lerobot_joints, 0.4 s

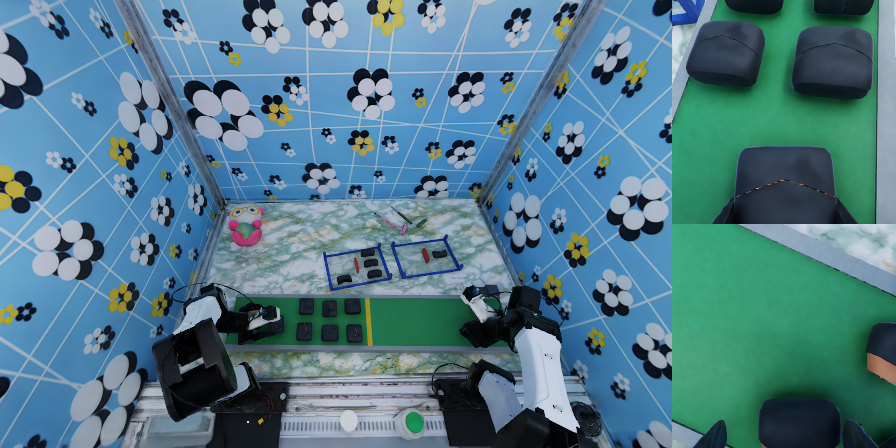R joints -28 47 30 -59 -17 -49, 158 -332 77, 34 16 -93, 39 -92 -1, 66. L joints 27 77 33 -56 43 114, 179 267 58, 17 -67 -73, -98 -15 -9, 52. Camera -112 64 893, 63 0 -77, -1 -100 -1
{"right_j1.pos": -27.6, "right_j2.pos": 47.1, "right_j3.pos": 30.0, "right_j4.pos": -59.1, "right_j5.pos": -17.2, "right_j6.pos": -49.4, "right_grip.pos": 72, "left_j1.pos": 27.3, "left_j2.pos": 77.5, "left_j3.pos": 32.8, "left_j4.pos": -55.8, "left_j5.pos": 43.0, "left_j6.pos": 114.4, "left_grip.pos": 57}

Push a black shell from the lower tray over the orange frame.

{"right_j1.pos": -27.4, "right_j2.pos": 47.8, "right_j3.pos": 29.7, "right_j4.pos": -58.7, "right_j5.pos": -14.9, "right_j6.pos": -49.9, "right_grip.pos": 72, "left_j1.pos": 27.4, "left_j2.pos": 78.0, "left_j3.pos": 30.6, "left_j4.pos": -59.2, "left_j5.pos": 43.1, "left_j6.pos": 113.9, "left_grip.pos": 41}
